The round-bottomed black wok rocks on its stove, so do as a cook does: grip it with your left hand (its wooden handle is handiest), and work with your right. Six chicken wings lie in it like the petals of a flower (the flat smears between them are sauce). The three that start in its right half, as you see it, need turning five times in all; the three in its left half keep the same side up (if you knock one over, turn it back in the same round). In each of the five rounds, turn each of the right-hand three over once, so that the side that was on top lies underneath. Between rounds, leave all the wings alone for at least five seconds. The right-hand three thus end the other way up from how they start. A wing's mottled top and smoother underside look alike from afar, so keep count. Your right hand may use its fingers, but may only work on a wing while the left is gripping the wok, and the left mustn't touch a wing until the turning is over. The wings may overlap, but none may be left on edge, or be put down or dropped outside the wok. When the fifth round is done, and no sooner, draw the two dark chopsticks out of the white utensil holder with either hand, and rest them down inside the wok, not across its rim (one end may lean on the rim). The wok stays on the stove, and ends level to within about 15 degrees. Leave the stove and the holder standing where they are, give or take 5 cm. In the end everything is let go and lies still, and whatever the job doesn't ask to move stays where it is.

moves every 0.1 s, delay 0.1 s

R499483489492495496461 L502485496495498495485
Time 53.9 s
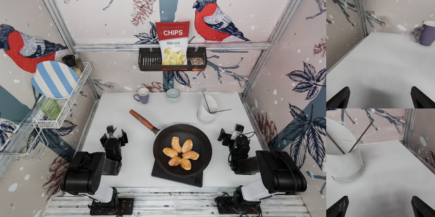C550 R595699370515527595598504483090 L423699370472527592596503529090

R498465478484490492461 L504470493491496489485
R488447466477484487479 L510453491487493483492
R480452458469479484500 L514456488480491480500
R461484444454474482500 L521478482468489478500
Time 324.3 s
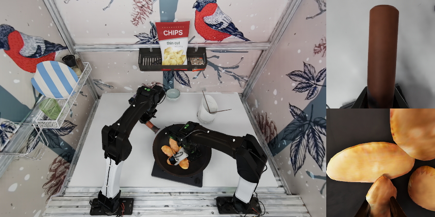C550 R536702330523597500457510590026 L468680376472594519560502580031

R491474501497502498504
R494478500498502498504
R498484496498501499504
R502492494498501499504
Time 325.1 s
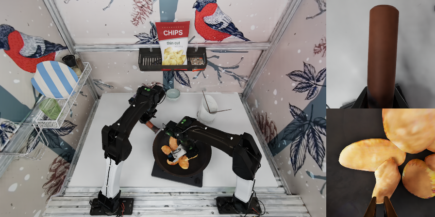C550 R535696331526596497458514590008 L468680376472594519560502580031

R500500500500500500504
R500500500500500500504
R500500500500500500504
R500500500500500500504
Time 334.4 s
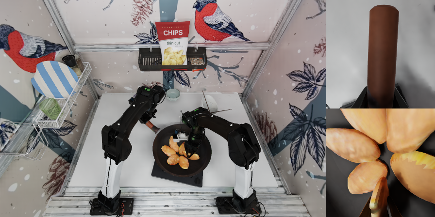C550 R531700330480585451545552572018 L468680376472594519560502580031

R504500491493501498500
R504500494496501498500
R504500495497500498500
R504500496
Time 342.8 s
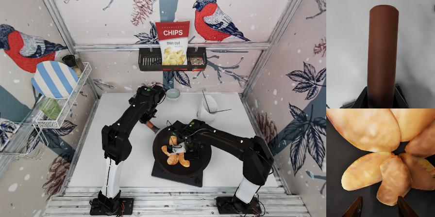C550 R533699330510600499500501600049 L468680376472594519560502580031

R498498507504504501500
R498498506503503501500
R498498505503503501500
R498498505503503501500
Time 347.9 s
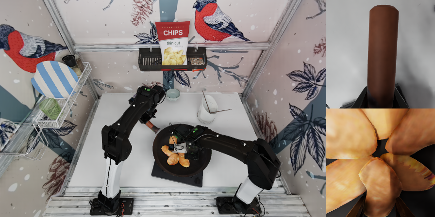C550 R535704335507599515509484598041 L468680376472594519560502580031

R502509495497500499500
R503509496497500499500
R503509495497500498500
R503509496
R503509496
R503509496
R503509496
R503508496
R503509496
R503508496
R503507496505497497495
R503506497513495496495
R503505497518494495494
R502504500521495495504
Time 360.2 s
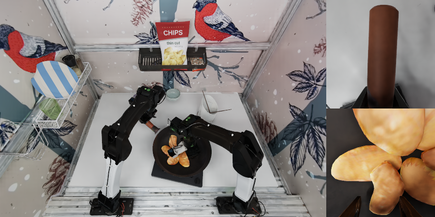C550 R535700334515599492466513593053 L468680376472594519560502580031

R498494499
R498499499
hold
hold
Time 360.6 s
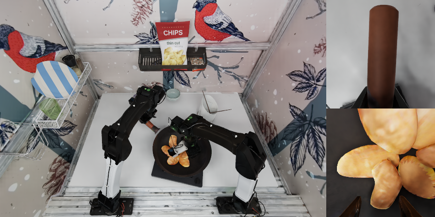C550 R534698334513599493465511593053 L468680376472594519560502580031

hold
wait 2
R499503501504502502494
R498505503507504504494
R499508502507504504491
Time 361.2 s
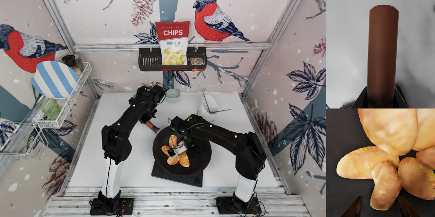C550 R534699334512599494465510593049 L468680376472594519560502580031

R500507504506504503494
R500508506505503502500
R502511506504503501500
R504511505503502501500
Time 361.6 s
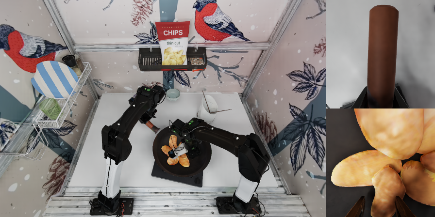C550 R534702333510599496466507594042 L468680376472594519560502580031

R506512504503502500500
R507512504502502499500
R507513502
R507511502500502498500
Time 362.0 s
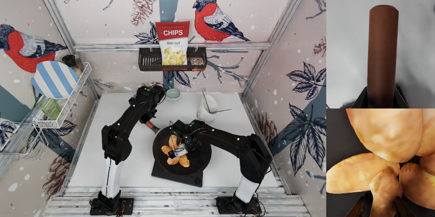C550 R533704334507600500465502594042 L468680376472594519560502580031

R508510500499502497500
R509509499499502497500
R509508499498502497500
R509508499498502497500
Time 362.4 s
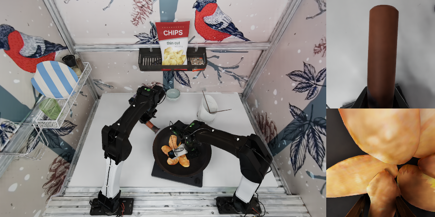C550 R533705334506600501465501594042 L468680376472594519560502580031

R509507498498502496500
R509507498498502496500
R509506498498502496500
R509506498498502497500
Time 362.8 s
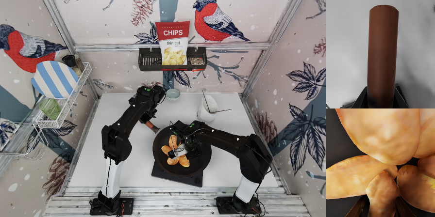C550 R533705335506600501466501594042 L468680376472594519560502580031

R508505497498501496500
R508504496498501496500
R508504495497501496500
R507504495497501496500
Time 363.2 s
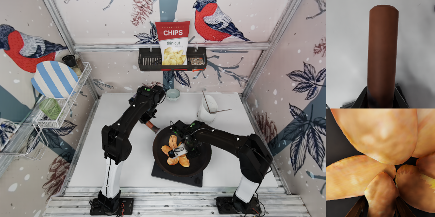C550 R533706335505600502466500594042 L468680376472594519560502580031

R507504495497501496500
R507504495497501496500
R507504495497501496500
R507504495497501496500
R507504495497501496500
R507504495497501496500
R507503495503499499494
R506502496508497502494
R506501496515495504491
R506500497520492504493
R506501499522492502488
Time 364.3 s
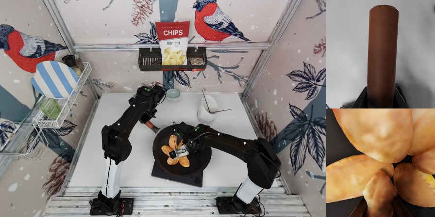C550 R533705335497599512466488593034 L468680376472594519560502580031

R506502501522492501491
R505503502517493499488
R505503501512495499488
R504502501507496497488
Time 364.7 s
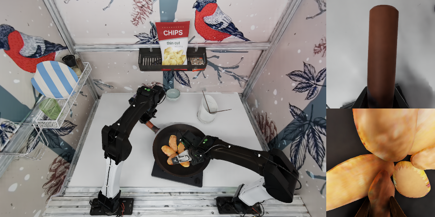C550 R533705334490594532462467586024 L468680376472594519560502580031

R504501501504497496488
R502497500502498495488
R501492499501498496489
R499485498500498496490
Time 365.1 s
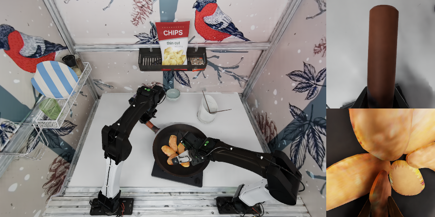C550 R533704335489593536461463584020 L468680376472594519560502580031

R497477497500498496490
R497478498501498497494
R495481500502498499494
R490483503504498502494
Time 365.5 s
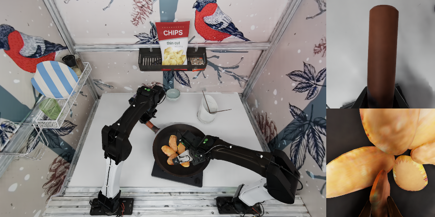C550 R535703334495594532459468586018 L468680376472594519560502580031

R489484504504498503504
R488484505505498504500
R488484505505498504500
R487485506505499505500
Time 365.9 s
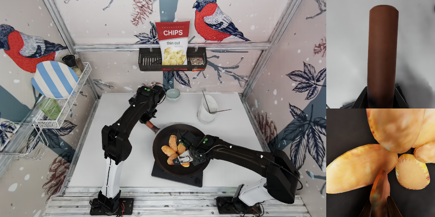C550 R536702333497595532458470586018 L468680376472594519560502580031

R487486507505499506500
R487487508505500506500
R489490507504500506500
R491492506503500505500
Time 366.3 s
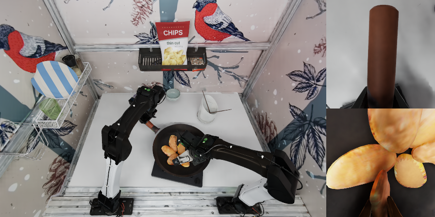C550 R535701333497594533457469585018 L468680376472594519560502580031

R494494504502500504500
R496496502501500503500
R497497501
R498499500
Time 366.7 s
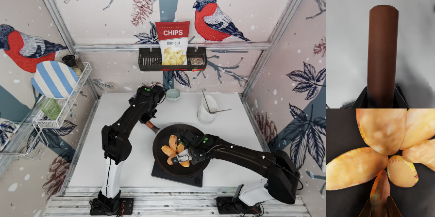C550 R533699335494594535458466584018 L468680376472594519560502580031

hold
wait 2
R500499499492507503500
R500497498485514506500
R501497496476522507500
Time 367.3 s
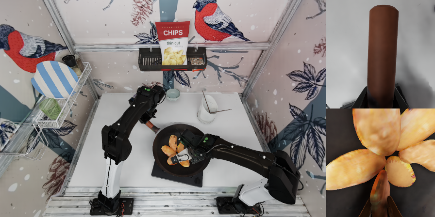C550 R532697335491594534461466585018 L468680376472594519560502580031

R507503493469527506500
R511509486462531503500
R514511481459533502500
R514511478457534499500
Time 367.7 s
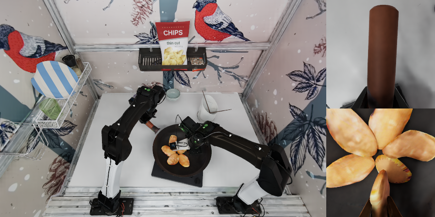C550 R531694338488598518485480597018 L468680376472594519560502580031

R514511475456534497500
R512511475456533494500
R511511474456532492500
R510510475458530490500
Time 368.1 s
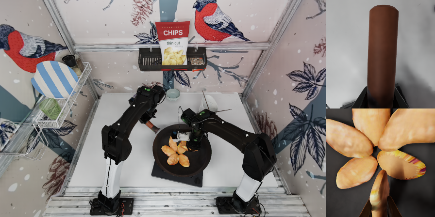C550 R533696338486598484522518596018 L468680376472594519560502580031

R509508475460527489500
R511510475467520492500
R513513476473514495500
R513513477480508497500
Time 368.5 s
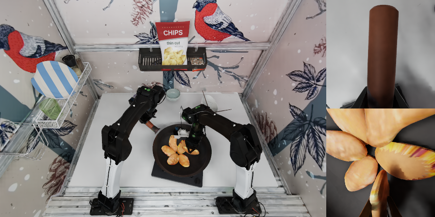C550 R534699336485591461546541579018 L468680376472594519560502580031

R513514479484505497500
R510511480487502497514
R509509482488501496507
R507500489489500495500
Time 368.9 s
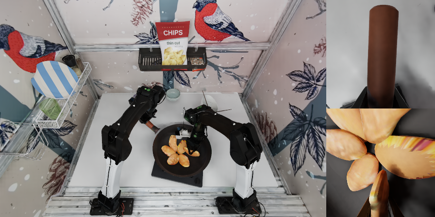C550 R535700335481588456549547574025 L468680376472594519560502580031

R503490498490501495500
R505490504491501496500
R510494505492501497500
R512497498493499495506
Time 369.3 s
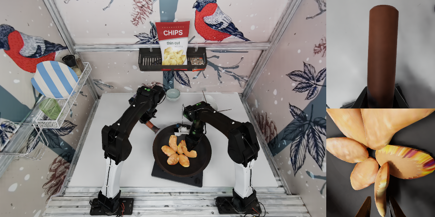C550 R533696339480588457549547574025 L468680376472594519560502580031

R510497495496497495506
R500490486503504489528
R493484477509513483525
R481490466517522479513
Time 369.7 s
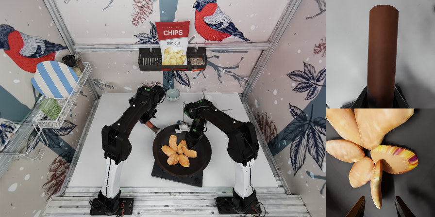C550 R533694340483591461553542574048 L468680376472594519560502580031

R474498460522530478500
R479520469524535480500
R485537483525538482500
R496534499518531487500
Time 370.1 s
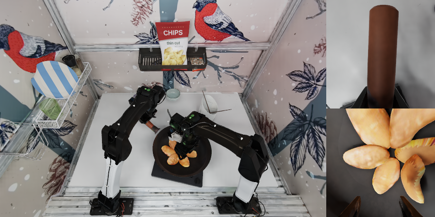C550 R522692326493599485571516568054 L468680376472594519560502580031

R501521509512522492500
R504508512508513496500
R507507507504507496500
R509507503502504496500
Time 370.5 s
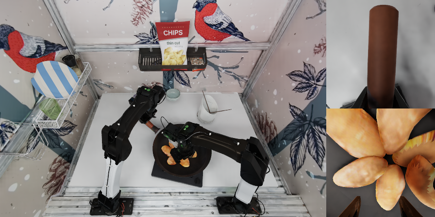C550 R520698326497600497584504554054 L468680376472594519560502580031

R510507501500502496500
R509506499499501496500
R507504499499500497500
R505502499
